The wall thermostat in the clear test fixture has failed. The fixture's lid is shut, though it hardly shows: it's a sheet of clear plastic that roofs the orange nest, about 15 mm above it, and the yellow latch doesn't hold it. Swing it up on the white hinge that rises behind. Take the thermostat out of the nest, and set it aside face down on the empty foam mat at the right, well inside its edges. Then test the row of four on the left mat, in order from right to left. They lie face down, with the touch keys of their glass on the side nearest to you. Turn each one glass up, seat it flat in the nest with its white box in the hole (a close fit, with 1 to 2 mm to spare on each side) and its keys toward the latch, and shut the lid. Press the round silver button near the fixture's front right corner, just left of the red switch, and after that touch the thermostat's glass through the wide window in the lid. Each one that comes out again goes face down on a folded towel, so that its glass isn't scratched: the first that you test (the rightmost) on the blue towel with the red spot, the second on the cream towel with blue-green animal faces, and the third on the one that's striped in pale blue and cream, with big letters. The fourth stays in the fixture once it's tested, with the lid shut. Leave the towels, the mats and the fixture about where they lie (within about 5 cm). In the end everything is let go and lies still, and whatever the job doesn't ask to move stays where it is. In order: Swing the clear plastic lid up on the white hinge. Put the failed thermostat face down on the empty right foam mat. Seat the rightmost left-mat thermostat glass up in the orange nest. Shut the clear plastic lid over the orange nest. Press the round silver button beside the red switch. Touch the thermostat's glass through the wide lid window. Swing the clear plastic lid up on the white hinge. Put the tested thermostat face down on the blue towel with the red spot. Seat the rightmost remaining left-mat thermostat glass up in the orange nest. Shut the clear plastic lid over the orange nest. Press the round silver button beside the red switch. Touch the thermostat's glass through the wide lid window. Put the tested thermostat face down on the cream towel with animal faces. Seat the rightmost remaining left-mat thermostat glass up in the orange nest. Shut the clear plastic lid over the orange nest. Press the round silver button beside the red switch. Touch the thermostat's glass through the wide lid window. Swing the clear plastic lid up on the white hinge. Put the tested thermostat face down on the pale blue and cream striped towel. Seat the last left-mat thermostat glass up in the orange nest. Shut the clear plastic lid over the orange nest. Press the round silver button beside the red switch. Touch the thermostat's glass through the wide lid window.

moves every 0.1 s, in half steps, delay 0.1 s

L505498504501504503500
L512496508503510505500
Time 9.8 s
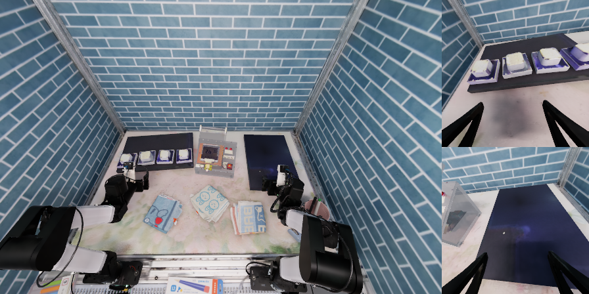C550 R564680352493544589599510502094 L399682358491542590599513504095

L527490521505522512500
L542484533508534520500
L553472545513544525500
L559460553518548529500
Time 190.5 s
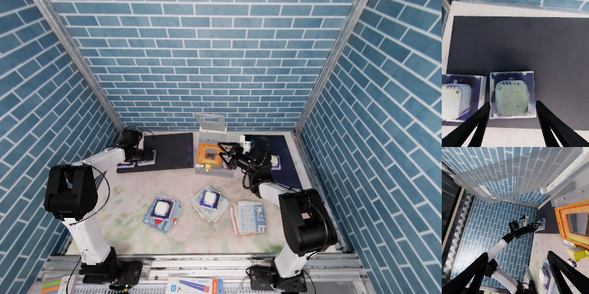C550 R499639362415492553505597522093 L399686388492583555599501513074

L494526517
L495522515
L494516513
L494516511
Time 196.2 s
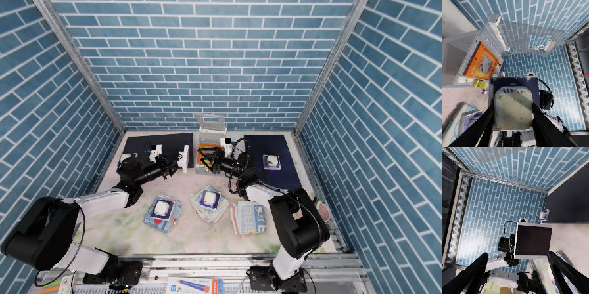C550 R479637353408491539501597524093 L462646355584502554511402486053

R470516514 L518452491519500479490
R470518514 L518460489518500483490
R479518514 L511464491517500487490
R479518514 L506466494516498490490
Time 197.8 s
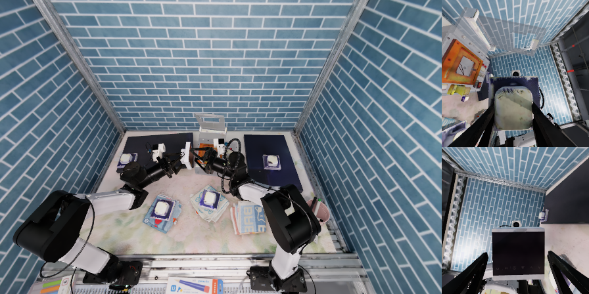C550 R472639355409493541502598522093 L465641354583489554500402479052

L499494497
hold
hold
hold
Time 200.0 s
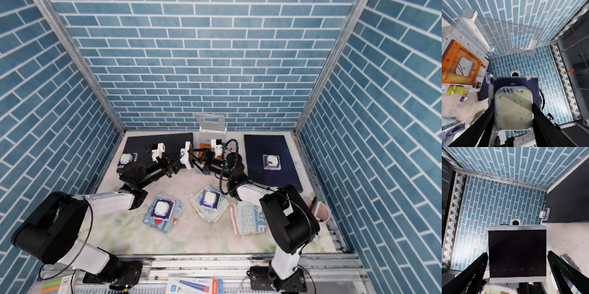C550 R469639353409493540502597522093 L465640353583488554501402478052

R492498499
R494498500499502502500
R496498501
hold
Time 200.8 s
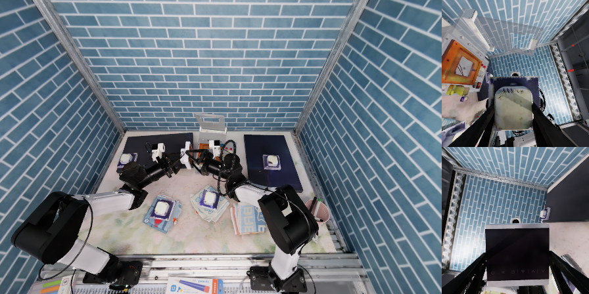C550 R468639353409493540502597522093 L465640353583488554501402478052

R499498502499500502460
R500498500500500500460
R501496498500500500460
R501496498500500500460
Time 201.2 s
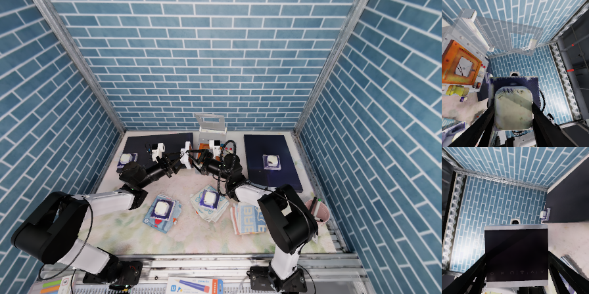C550 R468640353409493541502598522087 L465640353584488554501402478052

R501496498500500500460
R501496498
hold
R501496498
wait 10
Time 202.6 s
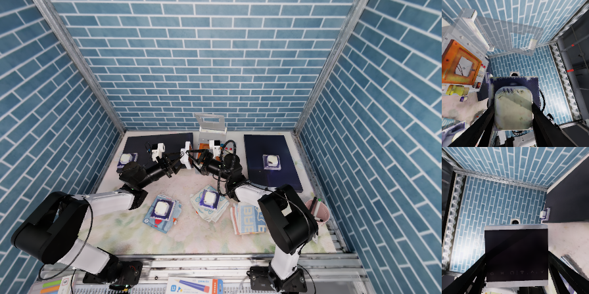C550 R468640353409493541502598521087 L465640353584488554500402478053

hold
hold
hold
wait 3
L502500501502500501515
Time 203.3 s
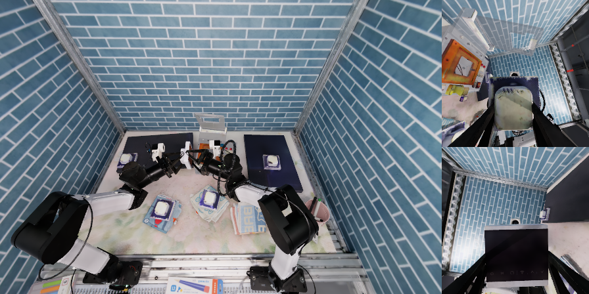C550 R468640353409493541502598521087 L465640353584488554500402478053

L502502501502500501515
L500502500502500501513
R500494500 L500506500
R500492500 L501508498
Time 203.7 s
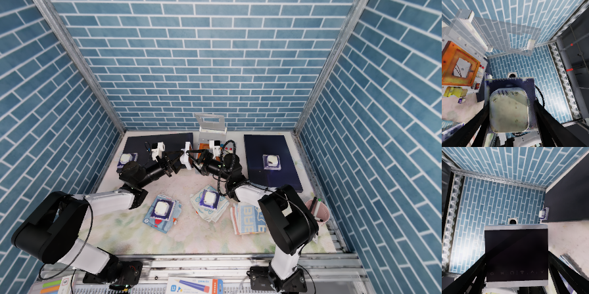C550 R468640353409494541503598520087 L465639353584487553500403477066

R500492500 L501508498
R500492500 L499508497
R500492500 L499508497
R507492498 L492508499
R515492499 L484508499
R532496500504502499490 L470506501501500503500
R547500503502504494490 L457504503503502503500
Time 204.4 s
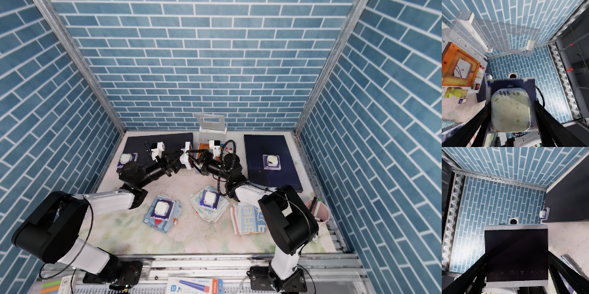C550 R468639352409493540502598521087 L464639354583487554500403476066

R550508508502510482490 L459494510518504510500
R545518517500514466490 L470484514529506514500
R534534519498518453490 L484476518542510520500
R527546526496522446490 L490466524550510522500
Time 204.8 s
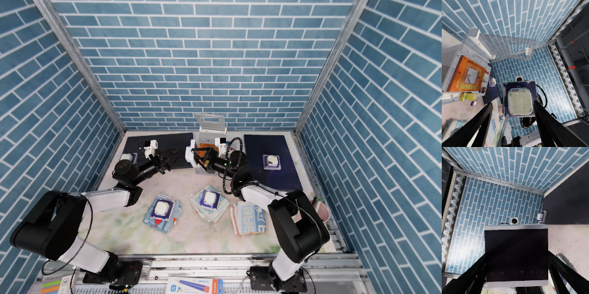C550 R474637353410500544512596524087 L457639358584486553506406467066

R529550533496526442490 L489462526553510524500
R531554533494526439490 L490464524555510524500
R532554529495526437490 L492468525555508526500
R532554525495526437490 L494472525555508526500
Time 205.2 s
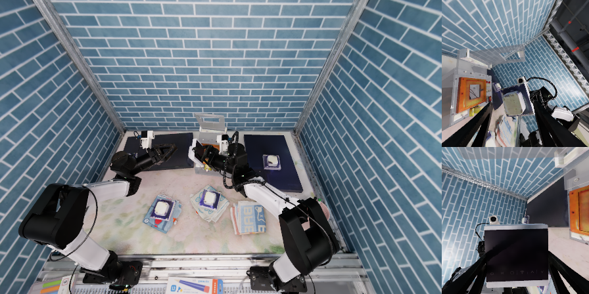C550 R478640358419521554538590521087 L455633364587483546514419443066

R531552523496524436490 L498472527555508526500
R533550521496524436490 L501476530553508526500
R534544524498524436490 L505480529550508527500
R534548526496526436490 L507484532548506526500
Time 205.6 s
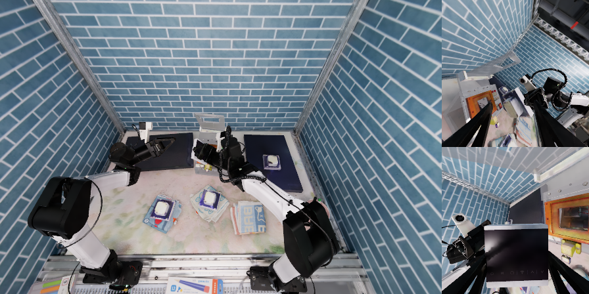C550 R480643361433540563562577517087 L455627369591481538520441422066

R533558528494526435490 L510488533546506526500
R532568529492526434490 L514494536546504527500
R532578531488528433490 L517498539544504527500
R534578530489528431490 L521500540544504527500
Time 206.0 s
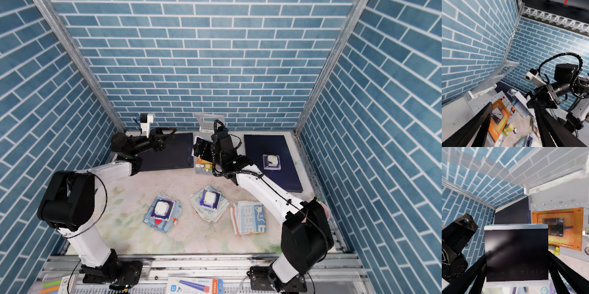C550 R482644365452553570580559510087 L457623374593482531524468408066

R532572529491528432490 L525500540542504526500
R535566528491528432490 L525504540542504526500
R535562528491528432490 L525504540542504526500
R537560529491530432490 L529504539541506528500
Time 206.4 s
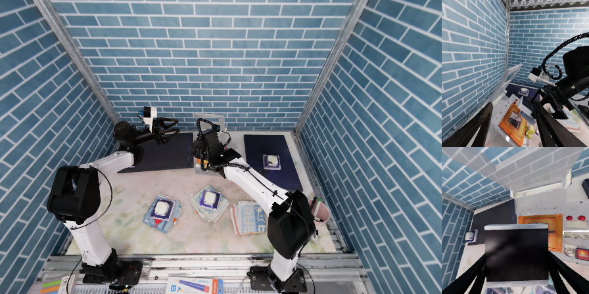C550 R482647370475563574593536500087 L459620381595486526526498403066

R540564526492528434490 L532506538539506528500
R541566522491526436490 L531508535538506527500
R542560512491520449490 L522516524523504520500
R539558509490516459490 L520520523519504519500
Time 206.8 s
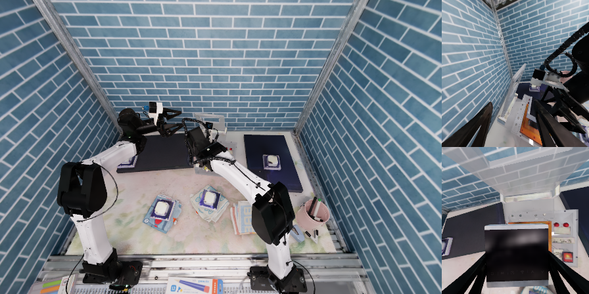C550 R483651375497566575598515491087 L463616387597491522523525406066

R535554507492512468490 L519520521515504518500
R530550510492510472490 L520516523515504518500
R525548508493508475490 L517516514508504513500
R525550508492508479490 L515516511506504513500
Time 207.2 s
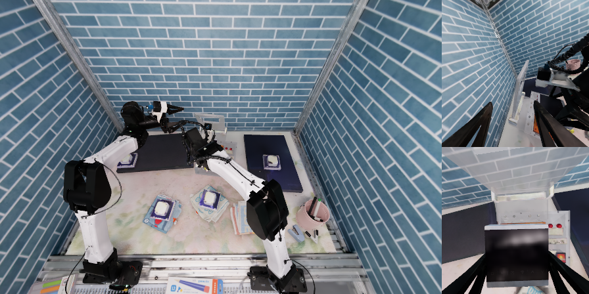C550 R485654376503566575599508488087 L464616390598495521521540411066

R523550507494508481490 L515518511505504512500
R522550509494506481490 L517516514505504512500
R522550511493506483490 L515514511505504510500
R522552511493506483490 L514516509501504509500
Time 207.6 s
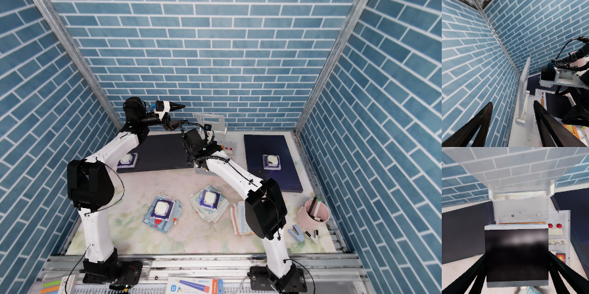C550 R485655376504567575599507488087 L466615393598497520519549415066

R523552512495506484490 L511516506499504508500
R524548510495506484490 L510518503494504506500
R525546508495508484490 L509516499492504504500
R525548506493508483490 L508516496489504503500
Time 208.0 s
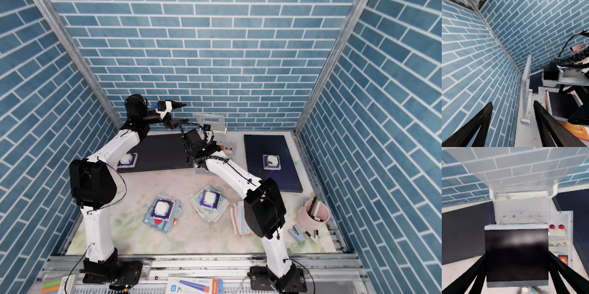C550 R485656377504566575599507489087 L466615394598499520517553417066

R528550505491508482490 L508514496489504503500
R528550505491508482490 L508514496489504503500
R528548505493508483490 L507512498489504501500
R523540501492506485490 L505508497494502500500
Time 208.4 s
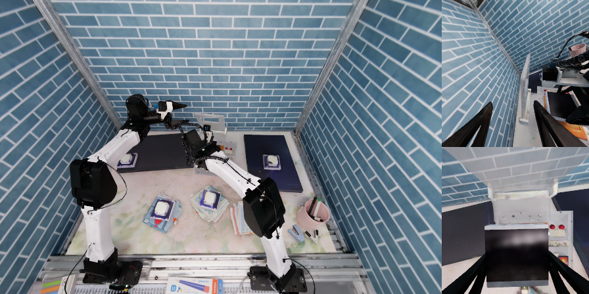C550 R485658378507566574599504487087 L467617394598500519516551415066

R520526498493504489490 L501504498
R518512497496502492490
R511504497
R505504497
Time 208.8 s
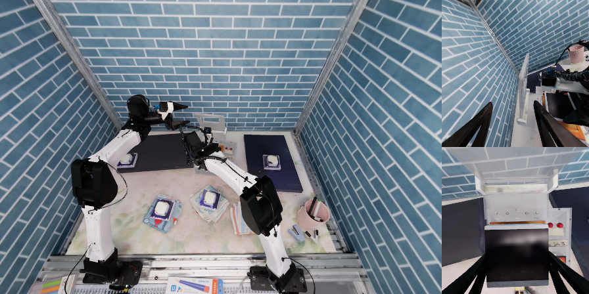C550 R488661378511568573599499485087 L467617394598501518515550415066

R499502496
hold
hold
hold
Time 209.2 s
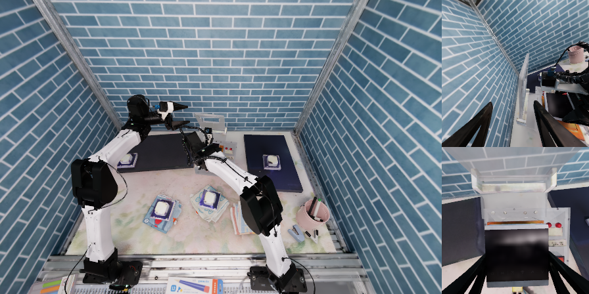C550 R488662378512568573599499485087 L467617394598501518515549414066

R499500502
R501502503501500503490
R500506506503500505490
R498510508504500506490 L498496499
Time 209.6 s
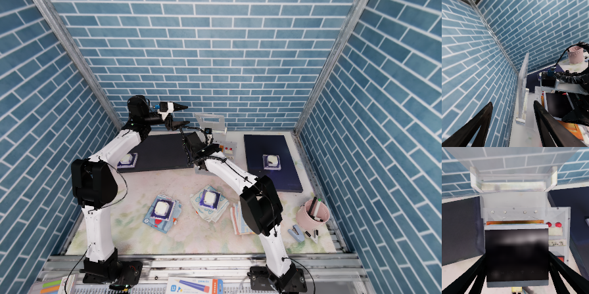C550 R488664377512568572599498486087 L467618394598501518515549414066

R496502511508500507490 L500494500
R493498515508498509490 L500494500
R491496514506498506490 L500494500
R492490512506498508490 L500494500
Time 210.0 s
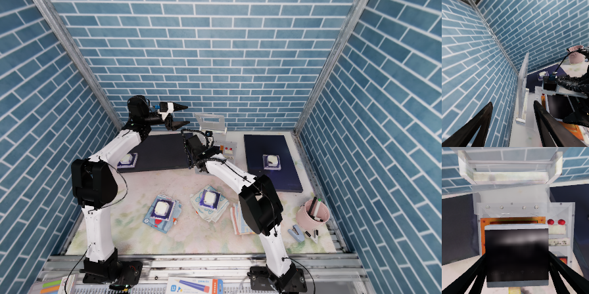C550 R489667377512568572599497485087 L467618394598501518515549414066

R491490510504498508490 L500496500
R491492508504498506490 L500496500
R489492507504498506490 L500496500
R489492507504498506490 L500496500
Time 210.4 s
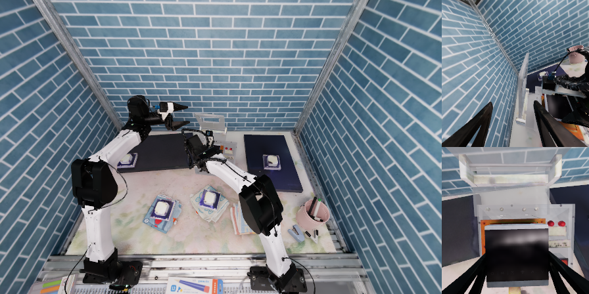C550 R489666378512568573599498485087 L467618394598501518515549414066

R492492506503498505490
R492494504 L500496500
R493496502
R493496502 L500496500
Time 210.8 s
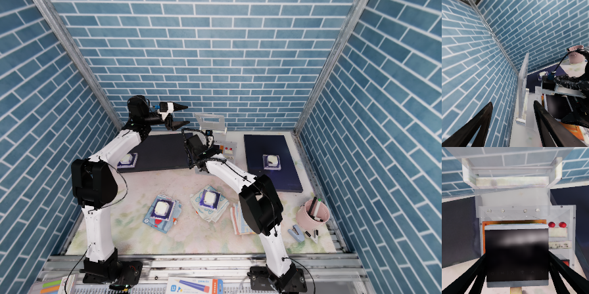C550 R489666378511567573599499486087 L467618394598501518515549414066

R495496503
R497498501
R497496501
R499496502
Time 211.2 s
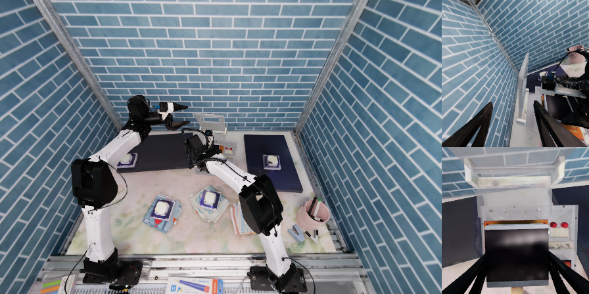C550 R488666378510567573599500486087 L467618394598501518515549414066

R499496502
R499496502
R499496502
R499496502
R499496502
R499496502
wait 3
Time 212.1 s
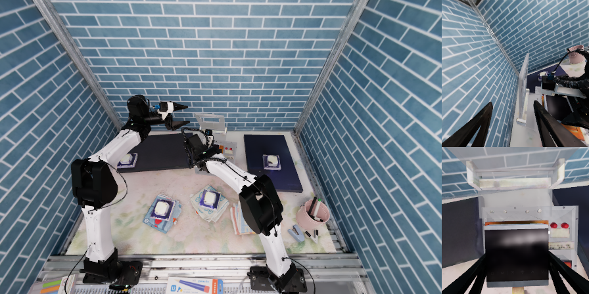C550 R488665379510567574599501486087 L467618394598501518515549414066

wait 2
R502504501
R502504501
R502508501
R502512501
R502518501498502499490
R502522501497502497490
R502528501
R504532501495502496490
R506532502495502496490
R506532502495502496490
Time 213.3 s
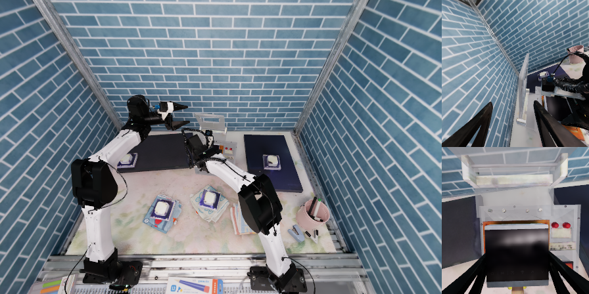C550 R488668379511568573599499486087 L467618394598501518515549414066

R504528501
R504532501
R504538501495502496490
R505542504495502496490
R506544502493502496490
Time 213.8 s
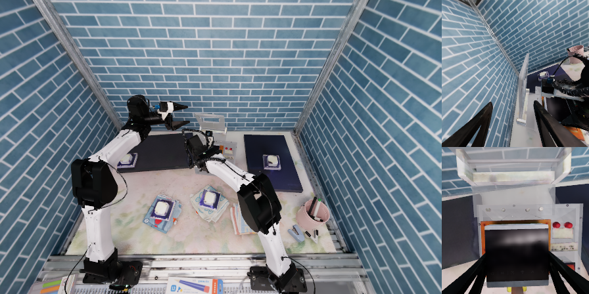C550 R488669380511568572599499486087 L467618394598501518515549414066

R506540502493502496490
R506540500493502496490
R505542497493502496490
R506542496492502493490
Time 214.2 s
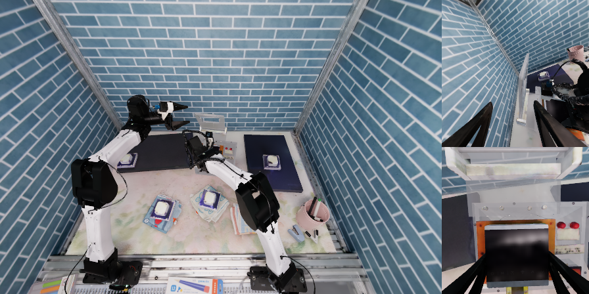C550 R488671381512568572599499485087 L467618394598501518515549414066

R506544496492502493490
R506550496492502493490
R506556496490502492490
R506560496490502492490
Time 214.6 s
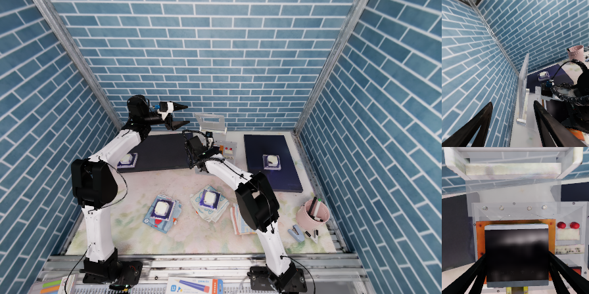C550 R488671381512568572599498485087 L467618394598501518515549414066

R508566494488502492490
R500500500500500500490
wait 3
R500502500500500500514
R500502500500500500507
R500502500500500500507
R503506499
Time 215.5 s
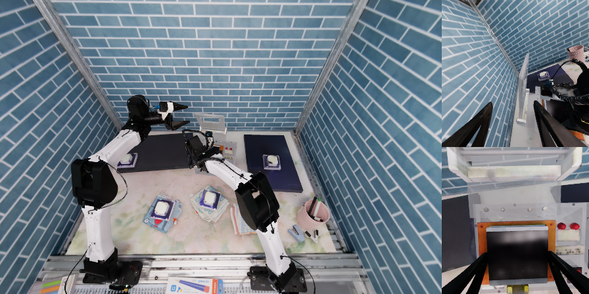C550 R488670381511567573599500485092 L467618394598501518515549414066

R504510495
R504510495
R504510495
R504510495
R504498493498500499500 L504500499504500501500
R504488493500500500500 L509500497510500503500
R503458490505500504500 L523502493522500505500
R504430489510500508500 L537502489534500507500
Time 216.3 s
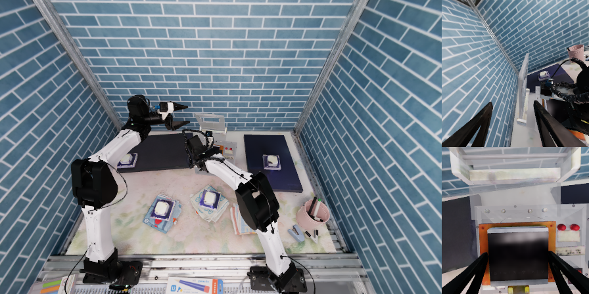C550 R488670381511567573599500485093 L468618393598501518515552416066

R502410482510500509500 L546502488544500508500
R502396475510500509500 L549504486548500509500
R505422459499500504500 L535506488544498508463
R505452447486500498500 L521506492536498505463
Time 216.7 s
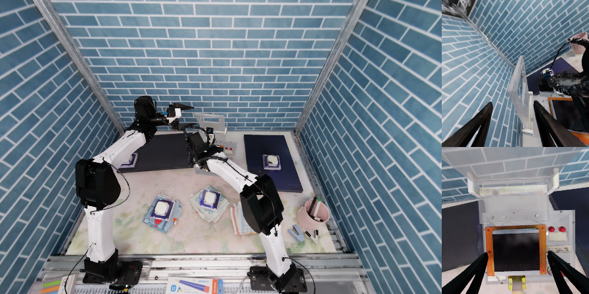C550 R489661380510566575599502485093 L476618391599501516511569428049

R530478440482500496500 L508508496524496504481
R552492437480498498500 L501508496516496503500
R565496441483498501500 L499510496510498501500
R569502444484498503500 L500508494508498501500
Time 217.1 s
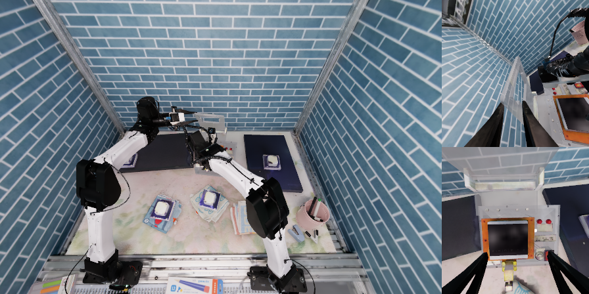C550 R495660372512572569599498485093 L477618390599501517510575435030

R570512447485498506500 L500508494508498501500
R565524443484496505500 L500510494506498500500
R549534438483494507460 L499518483514500502500
R539536439482494509460 L499528470520500502500
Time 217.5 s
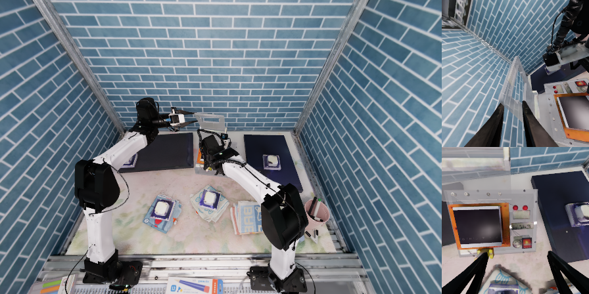C550 R508665364514578561598496483074 L477619390598501519511577438030

R524530447484494510460 L498532468522502505500
R510518463489496509460 L500548456532504506493
R502506475495496509460 L498562447542504507493
R499498483498496508475 L501556452534504507500
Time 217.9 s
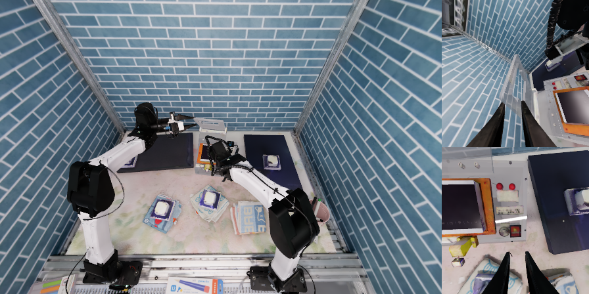C550 R512670358512582555599497484007 L475623384598501520509586449024

R499494485498498508493 L502566456539504509500
R497490491500498506500 L503574457544504508500
R497490491500498506500 L504570461535504507500
R497490491 L504580463537504508500
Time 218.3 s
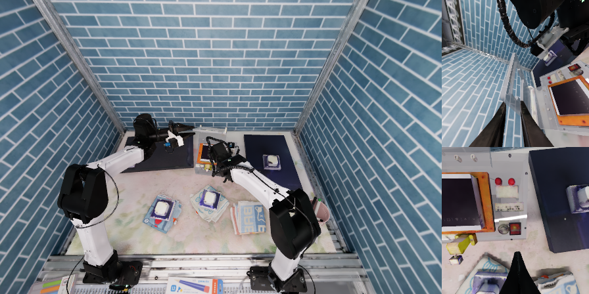C550 R512671357511583555599497485000 L474630377598501520506594467024

R499490491 L505588466541504509500
R499490491 L506580468531504508500
R500496494 L506590475535504509492
L506598477541504509492
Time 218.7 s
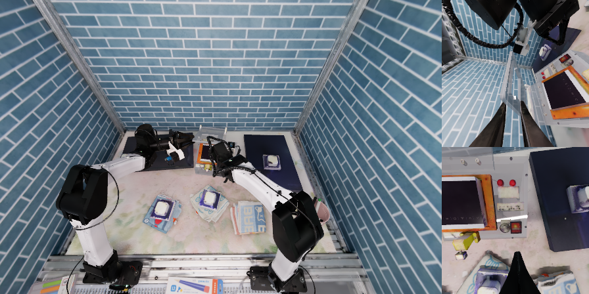C550 R511669356508583556599500485000 L473637374598500520503599487020

R501506498 L507594479531504508500
L507612485530504510500
L508624490534504511500
L507616492524504510500
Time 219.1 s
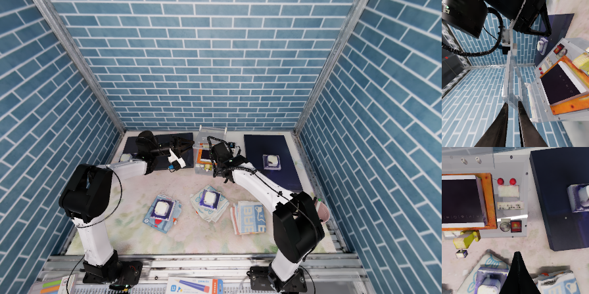C550 R511669356508583555599500486000 L473645372598498520500599510016

R493504508496500499500 L508628496525504512500
R487508515494500500500 L508626501530504512500
R487508515492500499500 L506610500524502510500
R477518526485500499500 L505606504522502509500
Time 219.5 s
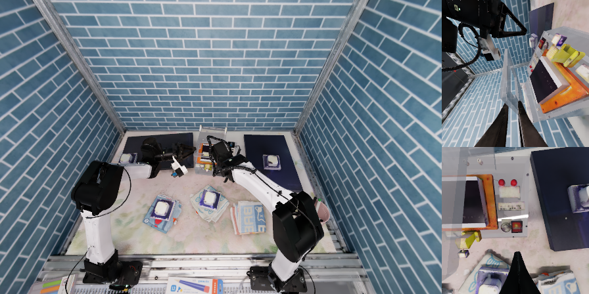C550 R510668357507583555599501486000 L474657373598499518496596527016

R473528531479500500500 L505588504520502509500
R473530531479500501500 L505578504517502507500
R482538522481502500500 L504572506510502508500
R492540510485502499500 L503566503506502506500
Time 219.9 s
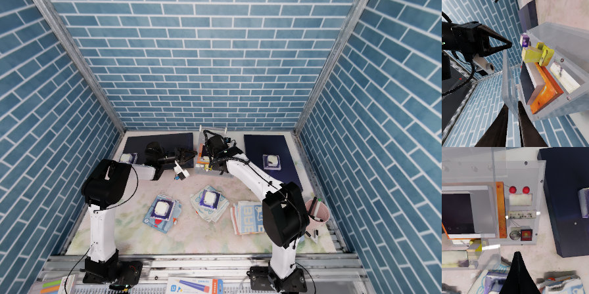C550 R506670363506587549599501486000 L474664374598500518493592539016

R495538509488502498500 L503562503503500505500
R495530509492502499500 L502560501
R496526511494502500500 L500556500494500504500
R498524512 L501554498491500503500
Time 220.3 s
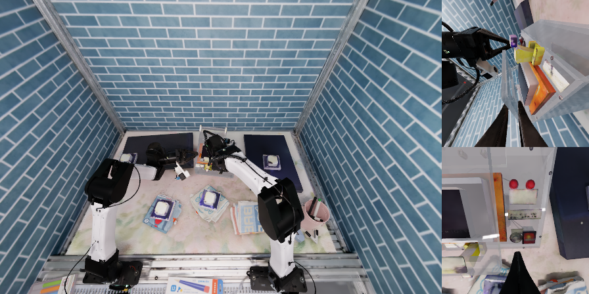C550 R506674363506588546599500486000 L474665375598499517493589544016

R497526516 L501554498491500503500
R497528516 L501554498489500503500
R494526517 L501554498489500503500
R493524517 L501548496488500505500
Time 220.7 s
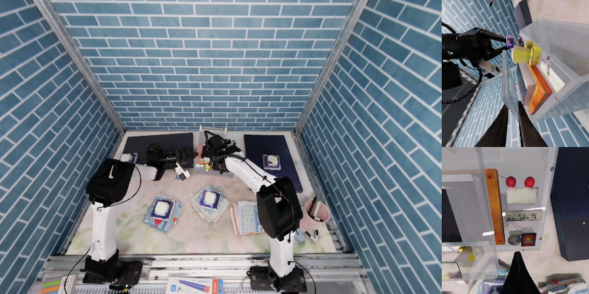C550 R507676364507589545599500485000 L474667375598500518492589544016

R493520515 L499532496491500503500
R494518513 L500518494493500502500
R494516511 L500514494493500502500
R495516509 L500514494493500502500
